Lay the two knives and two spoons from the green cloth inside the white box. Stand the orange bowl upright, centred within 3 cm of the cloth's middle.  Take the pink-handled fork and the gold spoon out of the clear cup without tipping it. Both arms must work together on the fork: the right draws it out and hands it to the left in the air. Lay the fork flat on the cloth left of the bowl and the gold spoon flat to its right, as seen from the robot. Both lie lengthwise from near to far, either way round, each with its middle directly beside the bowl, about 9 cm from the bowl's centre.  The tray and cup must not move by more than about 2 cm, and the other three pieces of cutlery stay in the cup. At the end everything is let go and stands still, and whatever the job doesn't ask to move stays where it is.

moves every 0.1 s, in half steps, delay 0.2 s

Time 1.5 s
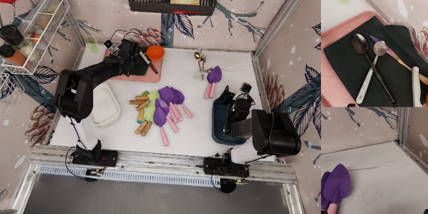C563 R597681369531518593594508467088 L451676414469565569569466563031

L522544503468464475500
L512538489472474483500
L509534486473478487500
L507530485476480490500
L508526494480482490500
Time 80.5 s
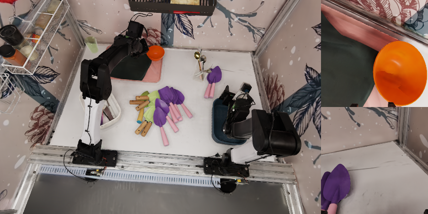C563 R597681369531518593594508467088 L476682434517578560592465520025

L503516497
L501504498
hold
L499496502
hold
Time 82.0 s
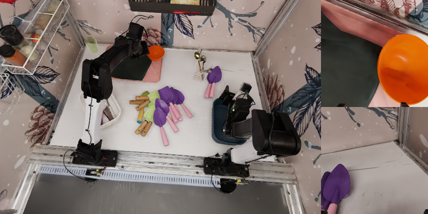C563 R597681369531518593594508467088 L472688433517582556595472513048

L430546482487532529500
L445546481488530526500
L439556479485530527500
L436564476483530526500
L451560476485526522500
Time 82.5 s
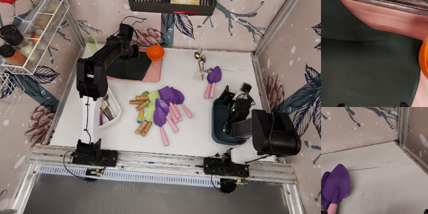C563 R597681369531518593594508467088 L460692433512586550599486500048

L453564477485522521500
L460562481486520519500
L462560482488520517500
L469560486490514513500
L476556488491508508500
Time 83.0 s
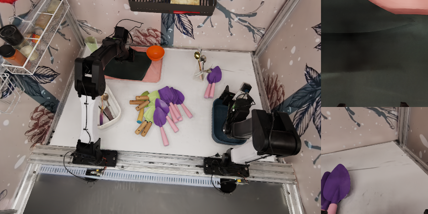C563 R597681369531518593594508467088 L452699431508589545599497488048

L485550493494506506500
L489546495494504505500
L489540495
L489538495
L489538495
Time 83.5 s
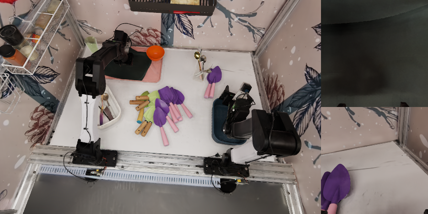C563 R597681369531518593594508467088 L451705430507591542599499484048

L489538495
L490536493
L490530493
L488526492
L488524492
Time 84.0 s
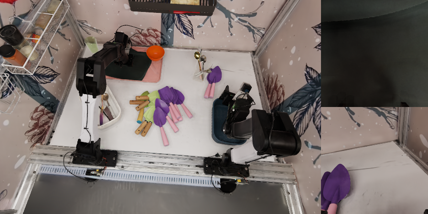C563 R597681369531518593594508467088 L451707431507591542599499484048

L490524493
L488524492
L490520493
L491512495
L496506499
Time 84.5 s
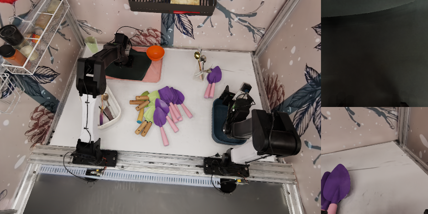C563 R597681369531518593594508467088 L450709430507591541599500484048

L497506497
L497504497
L497504497
L499504496
L499504496
L499504496
L499504496
L499504496
L499504496
L499504496
L499504497
L499504496
L499504497
L499504497
L499504496
L499504497
L501504504
L501504511
L502502520500498500500
L504502526
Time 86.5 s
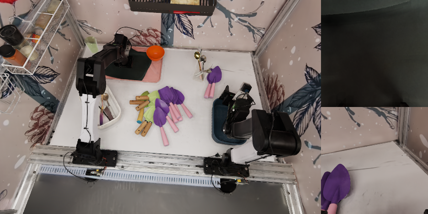C563 R597681369531518593594508467088 L450709430507591541599500483048

L506504529500496500500
L508504530
L507504519
L506504514500496500500
L506504514
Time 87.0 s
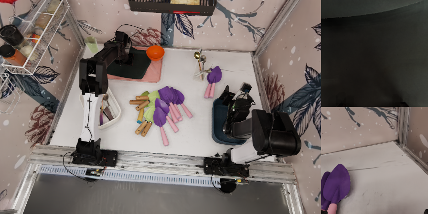C563 R597681369531518593594508467088 L450709435506591541599500484048

L507504517500494500500
L508504521
L509504519
L509504518
L510504509
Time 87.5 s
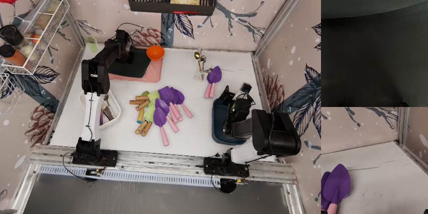C563 R597681369531518593594508467088 L450709438506591541599500486048

L509504505
L508504502
L508504502
L508504502
L508504502
L508504502
L508504502
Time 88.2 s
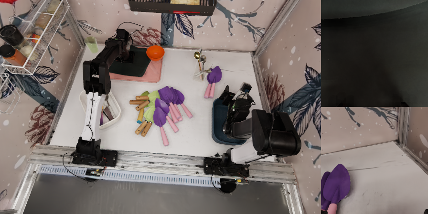C563 R597681369531518593594508467088 L450710439505591541599500487048

L506504502
L502504501
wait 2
L507504504
L514504509
L515476507
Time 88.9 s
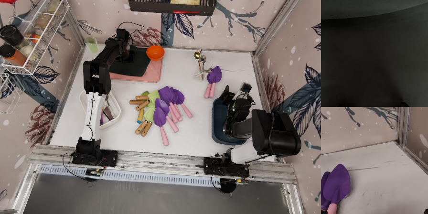C563 R597681369531518593594508467088 L450710440505591541599500488048

L513448498
L529422488500492492500
L548394488507486483500
L570386490518476474500
L583374495530470465500
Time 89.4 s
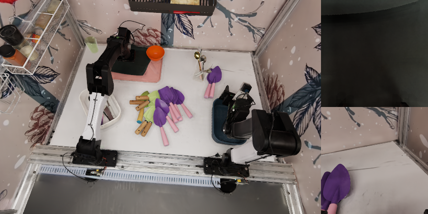C563 R597681369531518593594508467088 L453709439504593538600499492048

L564374503530476470500
L564364522537474468500
L560362536542474467500
L546376527536478471500
L543374524536480471500
